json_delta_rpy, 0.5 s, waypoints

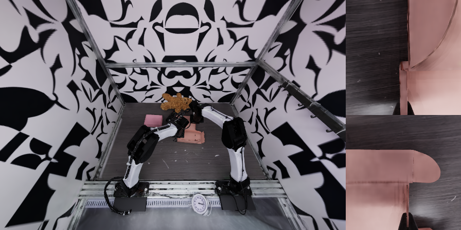R 458 -134 67, 26 -7 -96, -10 -99 5, 1. L 363 16 31, 35 -7 -94, -12 -99 3, 5. Camera -48 65 802, 62 -1 -78, -1 -100 0

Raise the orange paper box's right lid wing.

{"right": {"position": {"x": -10.0, "y": 0.1, "z": 0.2}, "rotation": {"roll": -5.3, "pitch": 1.1, "yaw": -1.0}, "grip": 0.00}, "left": {"position": {"x": 1.0, "y": -1.9, "z": -6.2}, "rotation": {"roll": -0.4, "pitch": 0.6, "yaw": -0.1}, "grip": 0.02}}
